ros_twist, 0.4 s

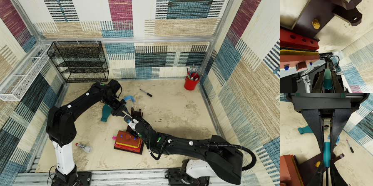R 261 -26 167, 80 45 -39, 59 -70 40, 13. L 288 1 174, -30 -64 -70, 58 -71 40, 13. Camera -122 -65 881, 63 0 -77, -3 -100 -2

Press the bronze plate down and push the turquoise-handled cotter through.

right_twist: {linear: {x: 0.000, y: 0.000, z: 0.000}, angular: {x: 0.00, y: 0.00, z: 0.00}}
right_gripper: {position: 0.028}
left_twist: {linear: {x: 0.000, y: 0.000, z: 0.000}, angular: {x: 0.00, y: 0.00, z: 0.00}}
left_gripper: {position: 0.000}
